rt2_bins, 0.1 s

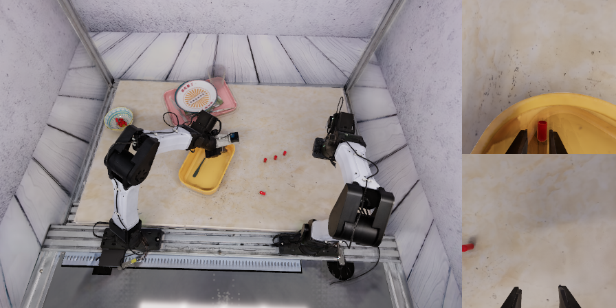R 316 -367 121, 41 -8 -91, -18 -98 0, 30. L 368 2 34, 26 -52 -81, -97 -15 -21, 16. Camera -165 -37 951, 48 1 -87, 3 -100 1

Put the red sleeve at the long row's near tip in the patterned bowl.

0 128 128 128 128 128 128 167 128 128 128 128 128 128 209
